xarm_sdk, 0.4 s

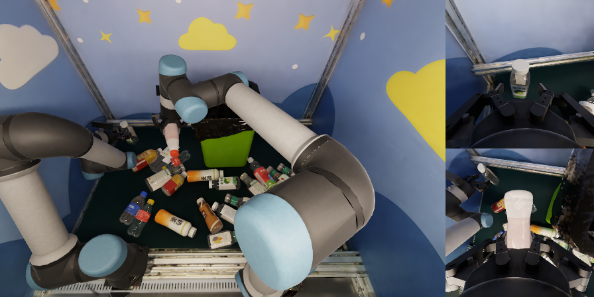R 412 136 337, 9 23 -97, 27 -94 -19, 48. L 609 479 116, 80 -15 -58, -18 -98 0, 80. Camera -130 -64 880, 64 -1 -77, 0 -100 1
right.set_servo_cartesian([411.8, 135.8, 336.9, -168.7, -8.7, 14.5])
right.set_gripper_position(481)
left.set_servo_cartesian([609.0, 479.2, 116.0, 179.6, -54.7, -10.1])
left.set_gripper_position(795)

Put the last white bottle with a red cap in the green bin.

right.set_servo_cartesian([435.4, 92.0, 431.3, -163.4, -10.0, 0.8])
right.set_gripper_position(86)
left.set_servo_cartesian([608.9, 479.2, 115.8, 179.6, -54.7, -10.1])
left.set_gripper_position(797)
